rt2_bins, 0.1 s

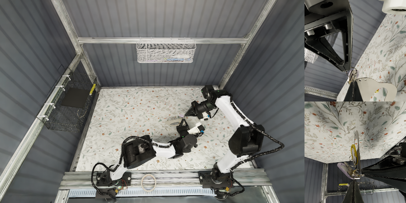R 321 -148 201, -1 69 -72, -99 8 9, 1. L 295 -127 177, 99 -11 -5, -10 -46 -88, 2. Camera -104 78 900, 61 -1 -79, -2 -100 0

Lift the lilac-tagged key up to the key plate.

0 128 128 128 128 128 128 255 128 128 129 142 127 127 255
